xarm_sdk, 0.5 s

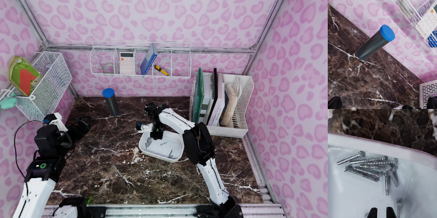R 371 -12 47, -1 15 -99, 99 -14 -3, 10. L 305 298 282, 94 -9 -34, 17 -72 67, 92. Camera -107 -46 876, 64 -1 -77, -1 -100 1
right.set_servo_cartesian([371.3, -11.9, 47.1, -178.3, -8.4, 81.5])
right.set_gripper_position(96)
left.set_servo_cartesian([305.5, 297.9, 282.2, 116.6, -41.1, 66.2])
left.set_gripper_position(850)

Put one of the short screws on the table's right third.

right.set_servo_cartesian([376.5, -6.9, 22.8, -179.7, -8.8, 81.1])
right.set_gripper_position(101)
left.set_servo_cartesian([305.5, 297.9, 282.3, 116.6, -41.1, 66.2])
